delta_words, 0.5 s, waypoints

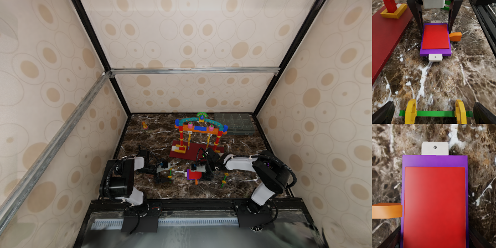R 96 879 317, -49 87 -2, -2 2 100, 67. L -103 842 314, 86 51 3, 2 3 -100, 90. Camera 897, 0 76 65, 100 0 0

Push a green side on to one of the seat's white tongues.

R right 0 close 14 L right 2 down 3 near 1 tipnear 1 open 1
